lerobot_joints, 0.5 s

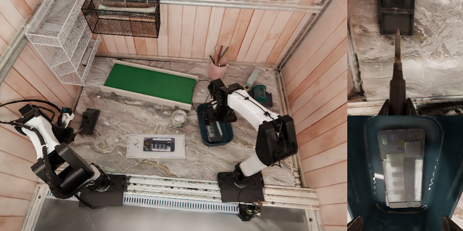R joints 20 90 64 -65 1 14, 248 -216 98, -1 -1 -100, 11 -99 0, 93. L joints 44 74 56 -68 7 51, 170 439 125, 13 -4 -99, -14 -99 3, 19. Camera -151 0 942, 46 -2 -89, -3 -100 0
{"right_j1.pos": 20.1, "right_j2.pos": 89.6, "right_j3.pos": 64.5, "right_j4.pos": -65.3, "right_j5.pos": 0.7, "right_j6.pos": 13.6, "right_grip.pos": 99, "left_j1.pos": 43.7, "left_j2.pos": 73.5, "left_j3.pos": 56.4, "left_j4.pos": -68.3, "left_j5.pos": 7.4, "left_j6.pos": 51.4, "left_grip.pos": 20}

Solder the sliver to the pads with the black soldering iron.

{"right_j1.pos": 20.1, "right_j2.pos": 89.6, "right_j3.pos": 64.5, "right_j4.pos": -65.3, "right_j5.pos": 0.7, "right_j6.pos": 13.6, "right_grip.pos": 100, "left_j1.pos": 40.3, "left_j2.pos": 75.2, "left_j3.pos": 59.2, "left_j4.pos": -66.3, "left_j5.pos": 8.9, "left_j6.pos": 48.5, "left_grip.pos": 0}
